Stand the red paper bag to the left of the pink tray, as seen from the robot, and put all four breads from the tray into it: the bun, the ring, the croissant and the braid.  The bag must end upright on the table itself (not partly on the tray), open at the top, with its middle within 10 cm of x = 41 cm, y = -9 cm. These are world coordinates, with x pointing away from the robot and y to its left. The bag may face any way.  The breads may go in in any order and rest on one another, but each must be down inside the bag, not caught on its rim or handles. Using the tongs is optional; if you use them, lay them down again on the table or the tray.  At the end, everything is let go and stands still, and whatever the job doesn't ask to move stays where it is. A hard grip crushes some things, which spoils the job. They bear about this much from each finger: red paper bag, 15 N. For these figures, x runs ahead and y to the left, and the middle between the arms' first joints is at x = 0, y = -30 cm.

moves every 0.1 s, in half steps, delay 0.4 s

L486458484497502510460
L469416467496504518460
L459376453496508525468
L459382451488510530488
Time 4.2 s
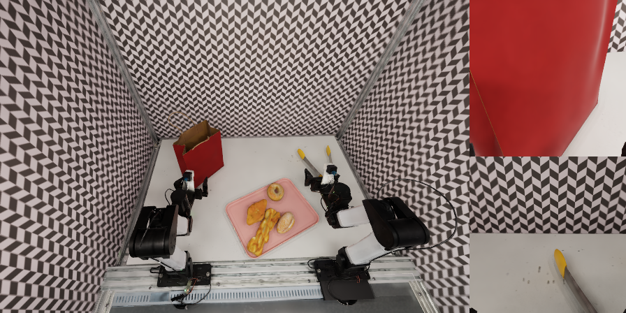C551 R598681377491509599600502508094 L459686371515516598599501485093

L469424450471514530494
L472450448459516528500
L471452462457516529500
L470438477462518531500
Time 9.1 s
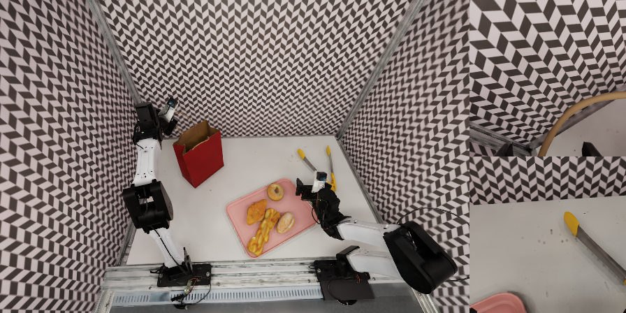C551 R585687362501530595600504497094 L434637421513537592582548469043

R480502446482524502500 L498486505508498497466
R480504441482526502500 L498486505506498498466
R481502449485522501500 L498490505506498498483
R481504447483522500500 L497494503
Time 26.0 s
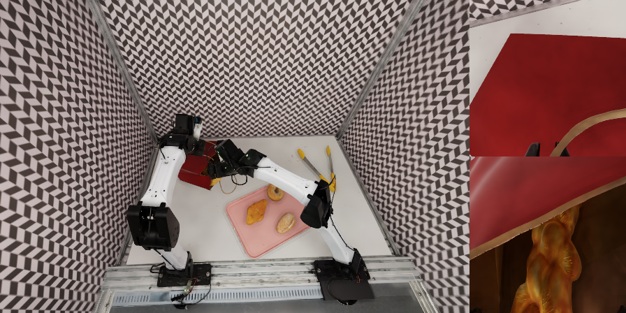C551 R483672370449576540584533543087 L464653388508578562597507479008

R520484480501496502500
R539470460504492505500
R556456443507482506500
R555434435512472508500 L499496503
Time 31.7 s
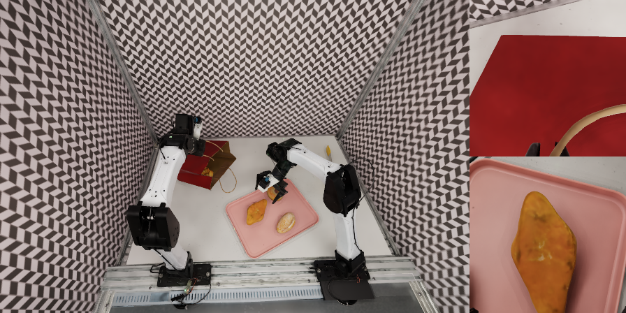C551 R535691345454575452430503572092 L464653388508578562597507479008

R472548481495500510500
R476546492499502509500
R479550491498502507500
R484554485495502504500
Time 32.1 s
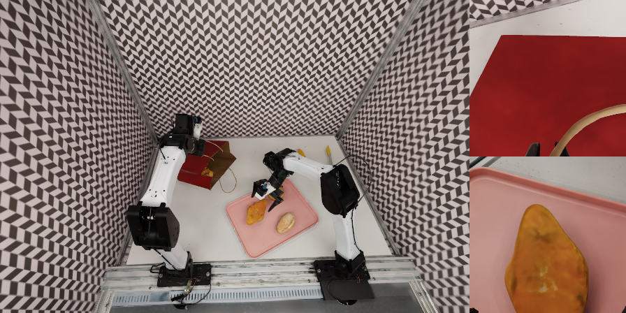C551 R530699338450569448429502570092 L464653388508578562597507479008

R484544487
R488532490497500503500
R486516492499500503495
R489508493499502503495
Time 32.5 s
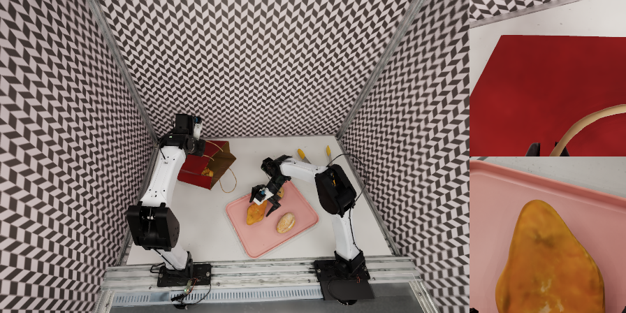C551 R529705337449568447429501570092 L464653388508578562597507479008

R488506492499502503493
R491504493497502503493
R491504493497500503493
R491502493497500503493
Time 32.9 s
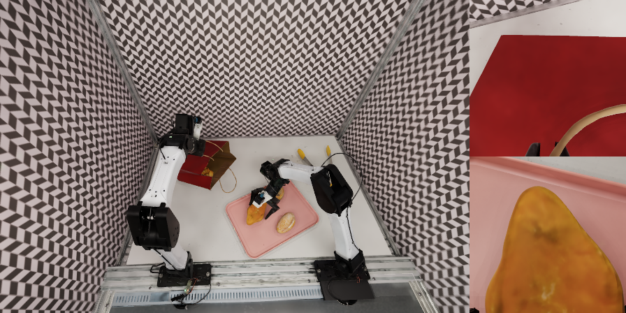C551 R529709337450568447429502570090 L464653388508578562597507479008

R493504492497500503493
R495504493498500501493
R499504496498500501493
R499502498500500500493
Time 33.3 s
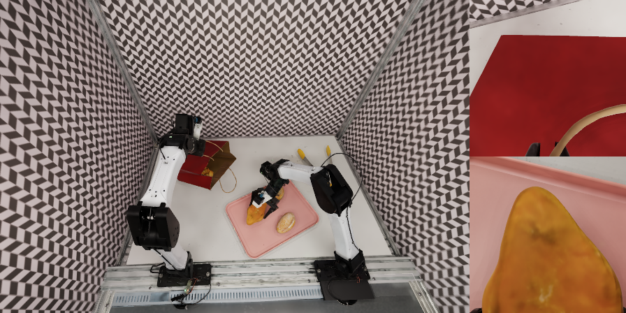C551 R528710337449568447429502570080 L464653388508578562597507479008

R500502500500500500493
R500502500500500500493
R500500500500500500493
R500500500500500500495
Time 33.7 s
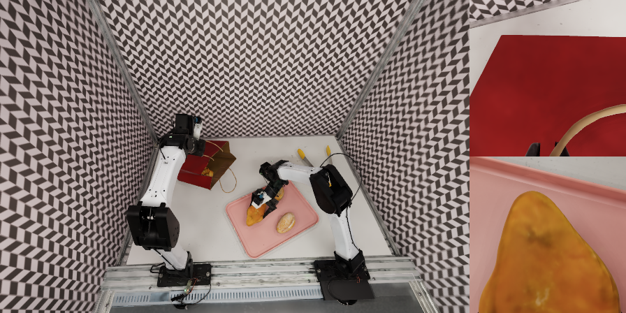C551 R527710336448567446429501570070 L464653388508578562597507479008

R500500500500500500495
R504494494497500497506
R508490488493500494500
R508460488493500494500
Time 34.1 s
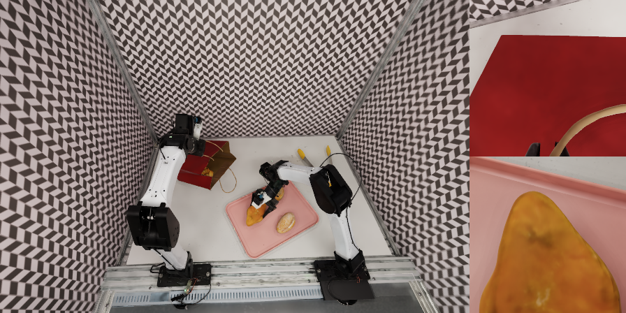C551 R527710336448566446429501570068 L464653388508578562597507479008

R508432488493500494500
R502394499500500500500
R495362510508500504500
R497378510508500505500
R501408502508500504500
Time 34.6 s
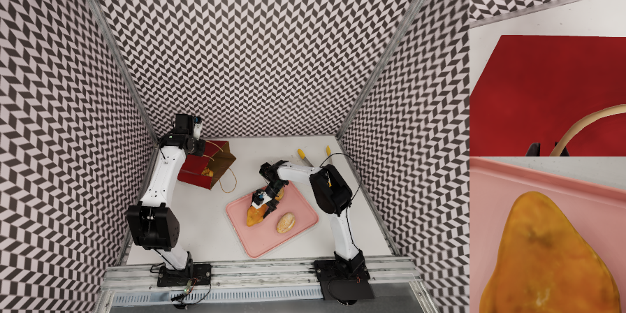C551 R528709335449566445429504570068 L464653388508578562597507479008

R507448491
R507468491
R507470495
R505470496
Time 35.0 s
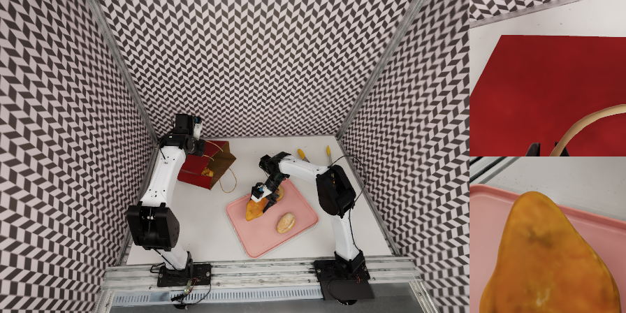C551 R526697337448566446429502570068 L464653388508578562597507479008

R504472499
R503476501
R501484504
R500494504
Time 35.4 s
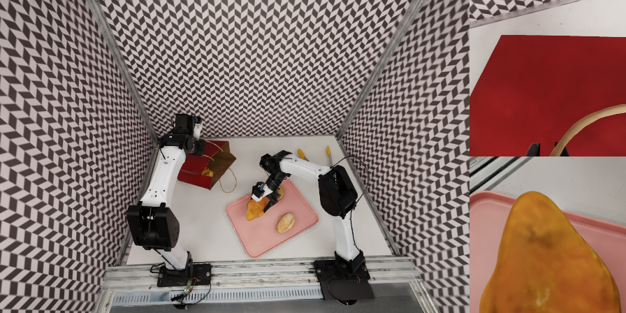C551 R527695336449566445429504570068 L464653388508578562597507479008

hold
R501504502
R501504502
R501504502
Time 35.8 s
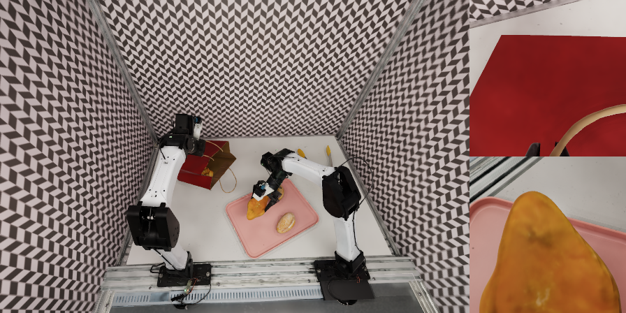C551 R527691336448566446429502570068 L464653388508578562597507479008

R501504502
R501504502
R501504502
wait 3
R495488508498516501500
R488476515496532500500
R484462521496546500500
R479450523496552501500
R474448529495556504500
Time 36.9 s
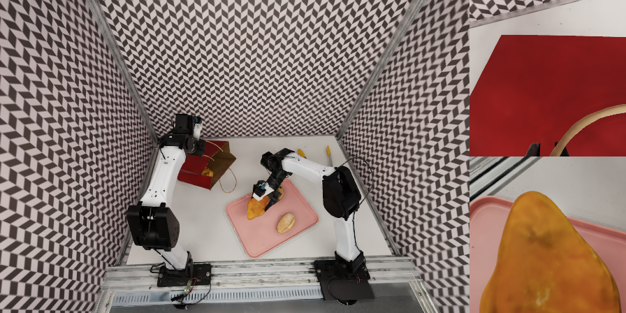C551 R527691336448567446429502571068 L464653388508578562597507479008

R471452532495558504500
R471456532493558505500
R472458534493558505500
R473456536495558504500
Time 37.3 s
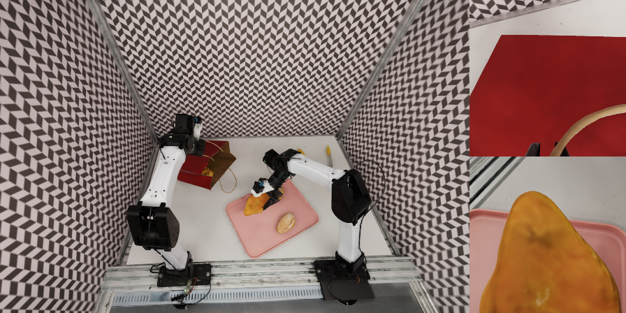C551 R526686337441568457444504583068 L464653388508578562597507479008

R471456536497558503500
R471456536499558503500
R472456538499558503500
R472456540499558503500
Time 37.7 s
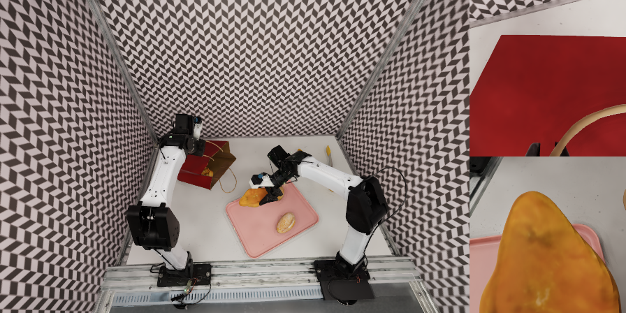C551 R524680341432568472469508595068 L464653388508578562597507479008

R475456541499560503500
R472458545501560502500
R471460547501560504500
R463464556503560503500
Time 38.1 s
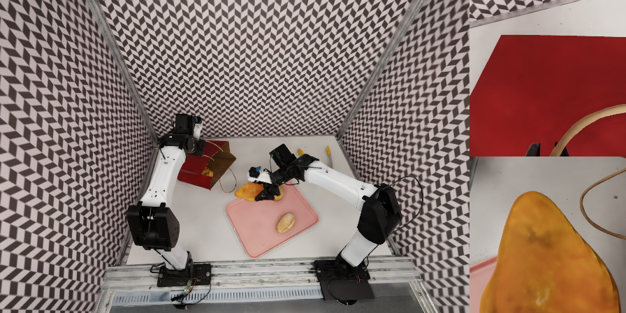C551 R521673344428569491499512599068 L464653388508578562597507479008

R459462567504562505500
R450460578507562508500
R442470585507562508500
R435492595506562504500
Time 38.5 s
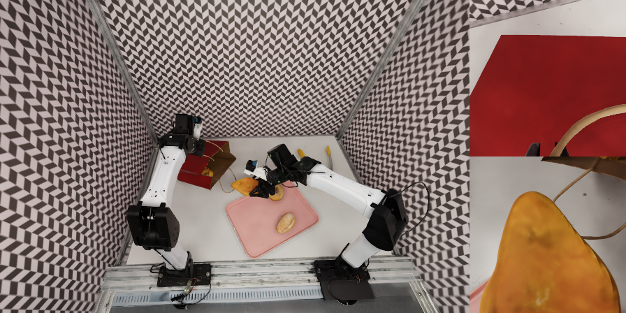C551 R518670347430571506523514596068 L464653388508578562597507479008

R431506596503562501500
R427512595505548502500
R427514591506532504500
R449512570506520504500
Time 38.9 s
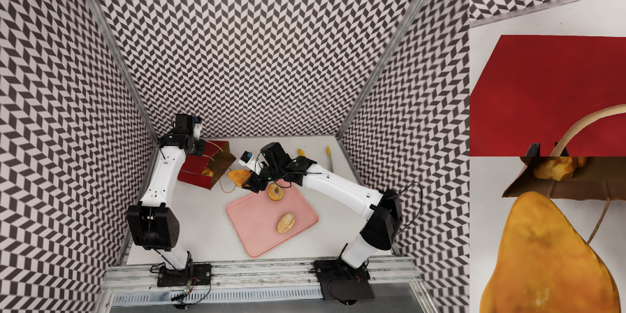C551 R512666354435572524548514587068 L464653388508578562597507479008

R447516564505512502500
R446516561505508502500
R447512558506504504500
R452518550505504502500
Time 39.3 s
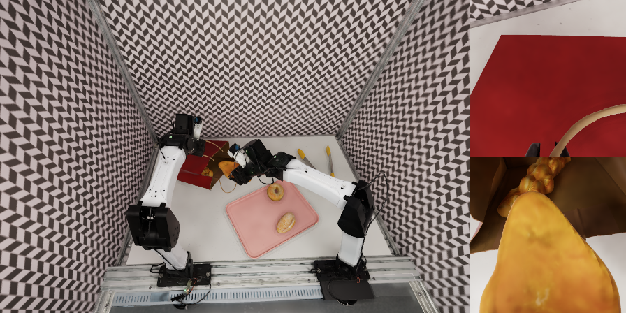C551 R501669366442574536565514575068 L464653388508578562597507479008

R458520543
R459512545506504504500
R467512538508502504500
R471512532508502504500
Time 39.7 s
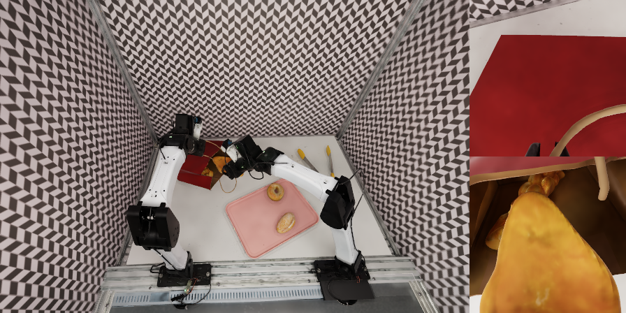C551 R494671373443574537566514574068 L464653388508578562597507479008

R473510531508502504500
R472506534508502504500
R473506531508502504500
R475510531508502504500
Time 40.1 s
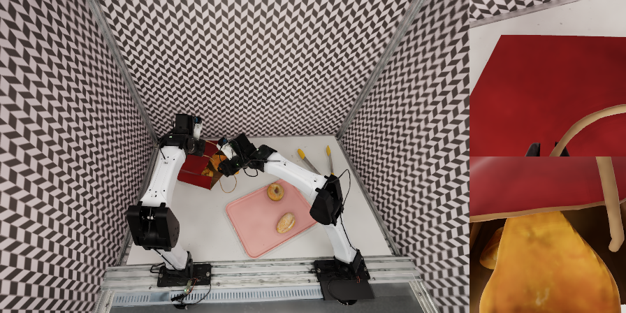C551 R491672376443574537566515573068 L464653388508578562597507479008

R475512531508502504500
R477512530508502504500
R480510527508502504500
R485510523505502502500
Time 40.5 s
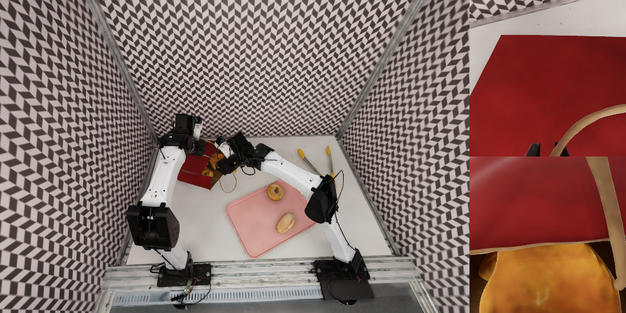C551 R488672379443573537566514573068 L464653388508578562597507479008

R486508520506502504500
R486508520508502504500
R488510519508502504500
R488510519506502504500
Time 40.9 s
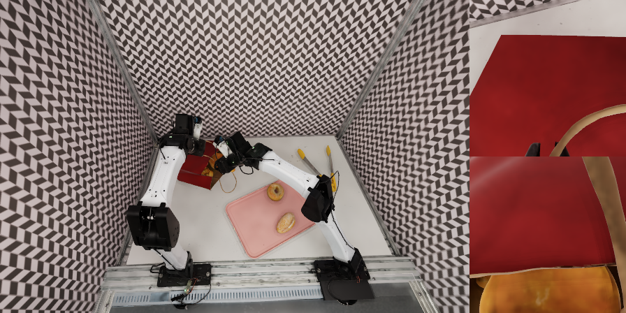C551 R487673380443573537566514573068 L464653388508578562597507479008

R489510517505502502500
R493506511
R496498506
R499490503
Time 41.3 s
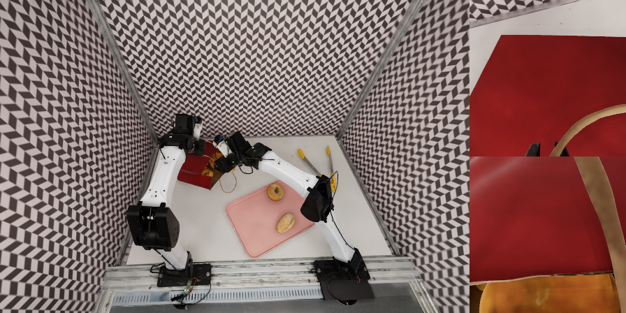C551 R486672381442572538566514573068 L464653388508578562597507479008

R500490500
R500492500
R502492499
R501492497
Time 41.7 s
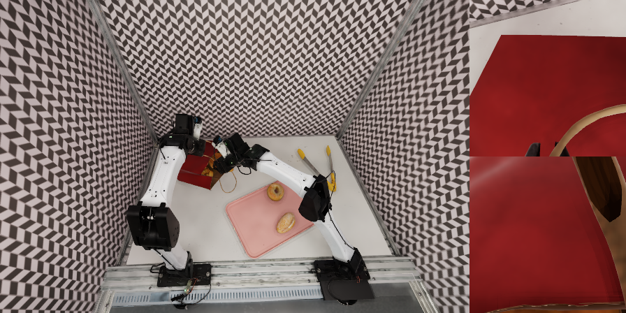C551 R485675382442572540567513573068 L464653388508578562597507479008

R501494497
R502494499
R502494499
R501494497
R501494497500500500520
R502494499500500500520
R501494497500500500513
R501496497
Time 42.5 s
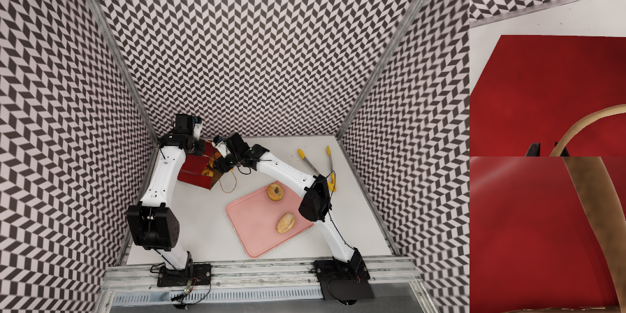C551 R485675383442571540567513573068 L464653388508578562597507479008

hold
hold
hold
hold
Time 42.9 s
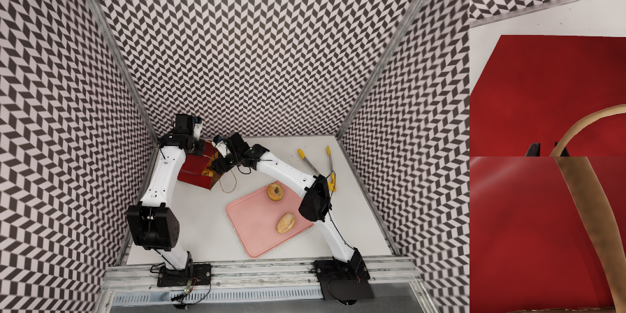C551 R485674383442571540567513573087 L464653388508578562597507478008

R519486489503500503500
R538472477504502505500
R561466469506508504500
R567444473510516509500
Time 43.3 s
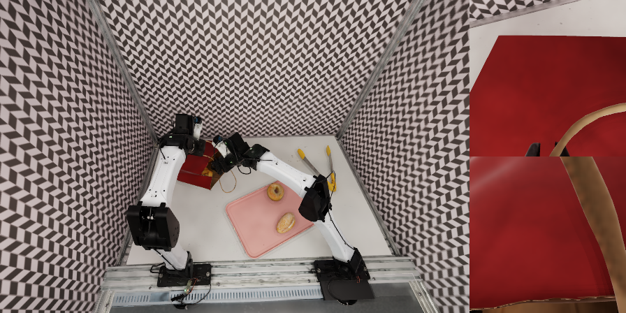C551 R485674383442571540567513573087 L464653388508578562597507479008

R558444483512518510500
R560464484509526507500
R566488482506532504500
R569506479503534501500
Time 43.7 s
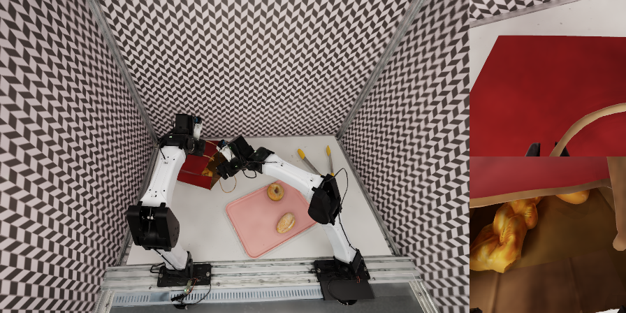C551 R492675377445574539568513572087 L464653388508578562597507479008

R572506476504538500500
R571498474507540502500
R559496474507536502500
R561500475508538504500
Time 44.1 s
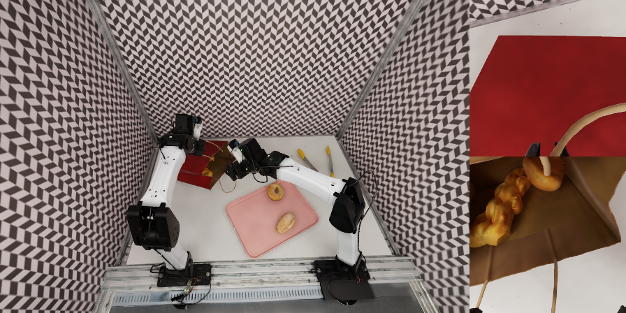C551 R503671372450572547576511564087 L464653388508578562597507479008

R568508477508540504500
R564516478505538502500
R565520480507538502500
R567524479507540502500
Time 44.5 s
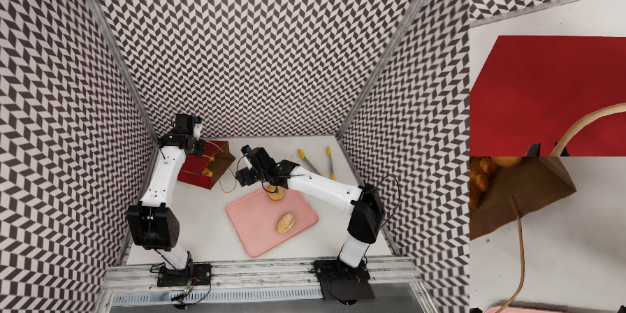C551 R515672367460573555586508551087 L464653388508578562597507479008

R564530478506538500500
R566532478506538500506
R569536479506540500506
R567538479506538500500
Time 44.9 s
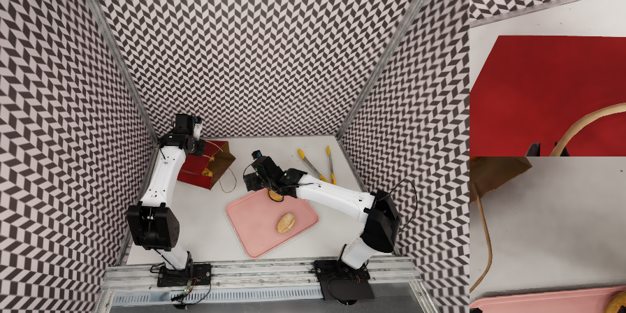C551 R525674362471573562593507536087 L464653388508578562597507479008

R569540479506538498500
R564538478506536498500
R562536477506532498500
R545524483506524498500
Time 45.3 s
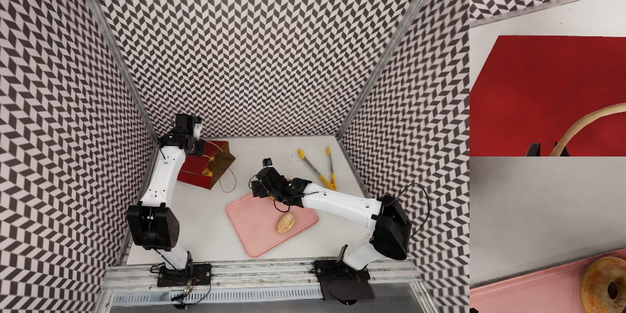C551 R537681357485573567598504517092 L464653388508578562597507479008

R541522485506520498500
R536520489506518498500
R539524485503516497500
R534522488503514497500
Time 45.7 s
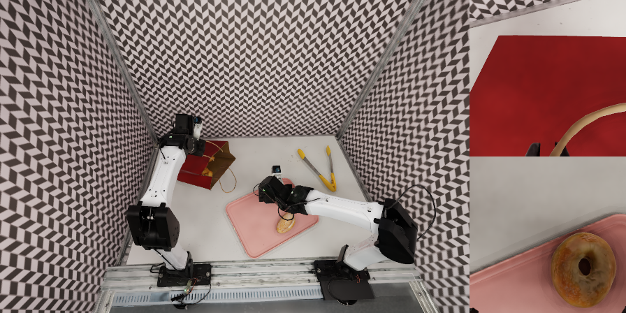C551 R544686354495573568600502505092 L464653388508578562597507479008

R530518489503512497500
R526516490502512495500
R526516490502510495500
R526516488502510495500
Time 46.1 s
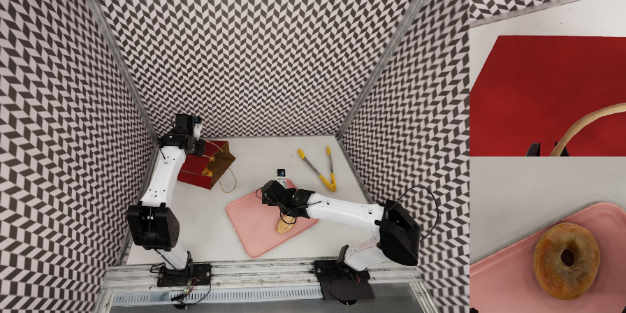C551 R549689352500573569600502498092 L464653388508578562597507479008

R529520487502510493500
R526516488502508493500
R522512490502506493500
R518508491502504493500
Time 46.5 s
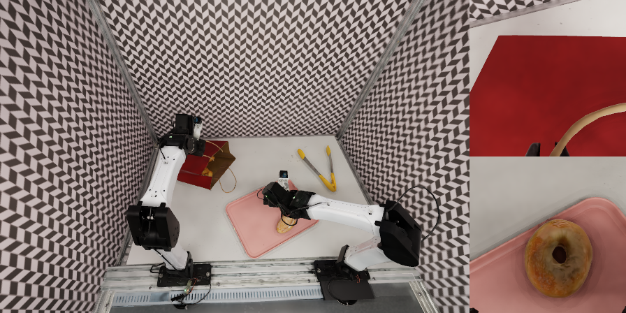C551 R551691351503572569600502493092 L464653388508578562597507479008

R518508491502504493500
R518508491502504493500
R519510493502504493500
R515508494500502494500
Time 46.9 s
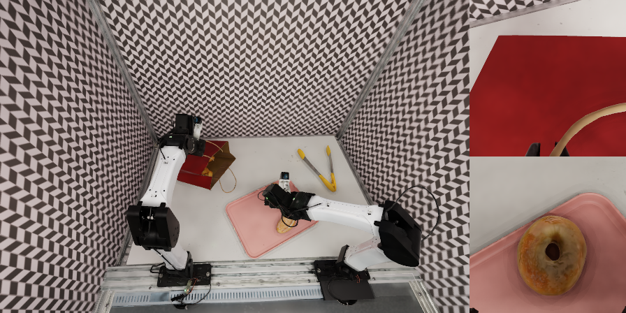C551 R552691350505572569600502491092 L464653388508578562597507479008

R509504497
R504502499
hold
hold
